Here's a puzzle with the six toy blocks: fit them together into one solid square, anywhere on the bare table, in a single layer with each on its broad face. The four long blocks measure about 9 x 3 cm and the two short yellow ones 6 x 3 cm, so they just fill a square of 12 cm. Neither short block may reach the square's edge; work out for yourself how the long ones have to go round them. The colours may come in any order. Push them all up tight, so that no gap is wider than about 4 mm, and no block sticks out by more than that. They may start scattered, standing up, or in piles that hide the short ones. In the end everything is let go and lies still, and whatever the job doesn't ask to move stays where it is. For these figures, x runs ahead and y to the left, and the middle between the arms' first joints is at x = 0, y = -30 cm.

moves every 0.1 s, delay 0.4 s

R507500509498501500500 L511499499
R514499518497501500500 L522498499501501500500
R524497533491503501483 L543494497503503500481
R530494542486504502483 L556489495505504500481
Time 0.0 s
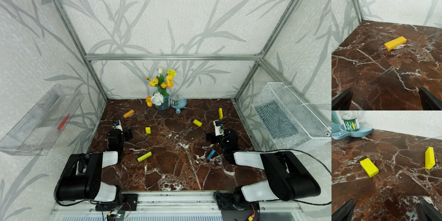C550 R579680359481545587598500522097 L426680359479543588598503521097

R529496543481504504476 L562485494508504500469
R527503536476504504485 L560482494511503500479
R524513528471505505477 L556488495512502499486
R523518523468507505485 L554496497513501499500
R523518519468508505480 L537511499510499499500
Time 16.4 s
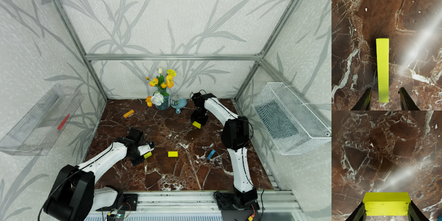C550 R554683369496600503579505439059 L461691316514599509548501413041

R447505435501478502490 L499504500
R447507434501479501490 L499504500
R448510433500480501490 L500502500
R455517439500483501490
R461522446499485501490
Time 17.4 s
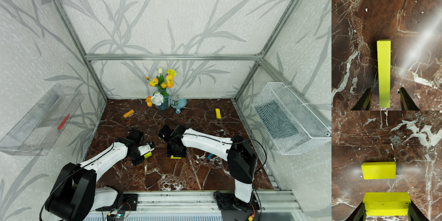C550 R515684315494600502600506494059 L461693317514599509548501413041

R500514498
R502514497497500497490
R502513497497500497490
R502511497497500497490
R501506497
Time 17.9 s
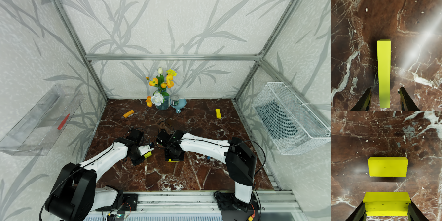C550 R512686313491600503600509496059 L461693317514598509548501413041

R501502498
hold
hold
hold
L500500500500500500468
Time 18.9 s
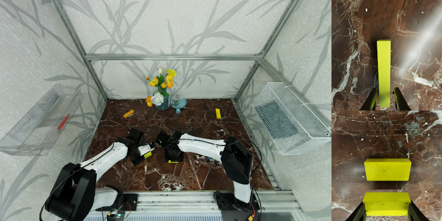C550 R512690313493600501600507496059 L461693317514598510548501413020

R499512502 L498499499480502487505
R498506503 L499498497478503486500
R497501504 L499498496477503485500
R498500504 L500498494476503485500
R499500507 L500498493477503485500
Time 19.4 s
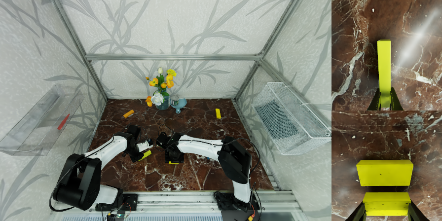C550 R513694312494600499600506496059 L460693319521598498550488414013

R499501511 L500498493478502486500
R499501511 L500498492479502487500
R498500511 L501498492480502487500
R498500507 L501498491483502489500
R498500505 L501498491486502491500
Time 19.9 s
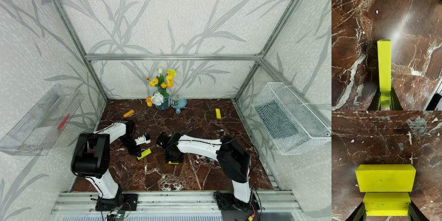C550 R513695313494600500600506494059 L459693321537589472545457422013

R498500504 L501498490490502494500
R498500504 L501498491492501495500
R497500504 L500497492494501496514
R498500503 L500497493495500497513
R499500502 L499495495496500498524
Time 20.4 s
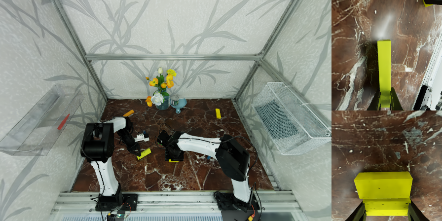C550 R513695315493600500600507493059 L459694322547577456538438431013

L498493496496499498515
L497491498496499498514
L496489499496500498507
L494486500496500498506
L493483500496500499500
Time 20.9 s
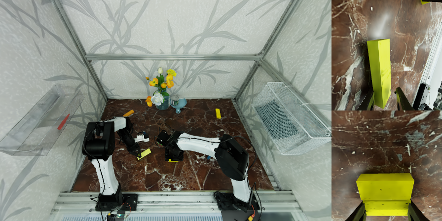C550 R513695316494600499600506495059 L459694321548575454536435433035

L494486497495500499500
L495486496495500499500
L496487494495501500500
L495486495495501500500
L495486495495500500500
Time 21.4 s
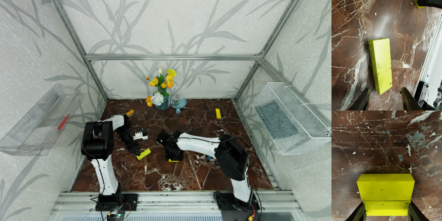C550 R513695316494600499600506495059 L457691324549575455536436432047

L495486495495500500500
L495487494495500500500
L496488494496501500500
L496491494496501500500
L497492494496501500500
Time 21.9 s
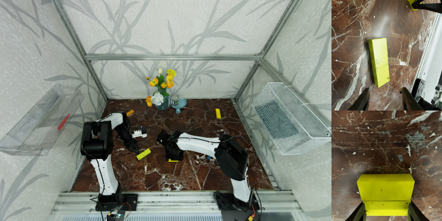C550 R513695316494600500600506495059 L456687325549574454535435433047

L497494494496501500500
L498494494497500500500
L498495494497500500500
L498495494497500500500
L498496494
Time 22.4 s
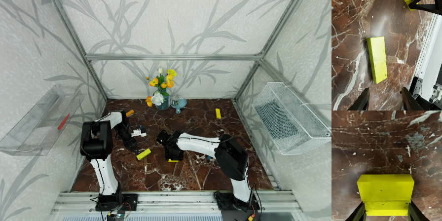C550 R513695316494600500600506495059 L456685325549574454535434433047

L499497496
L499498497
L500499499
hold
hold
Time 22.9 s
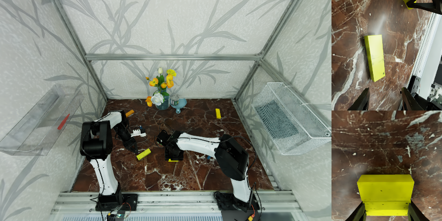C550 R513695316494600500600506495059 L455684324550573452535433435047

hold
R500500499500500500526
R500500499500500500526
R500490499500500500527
R500480499500500500510
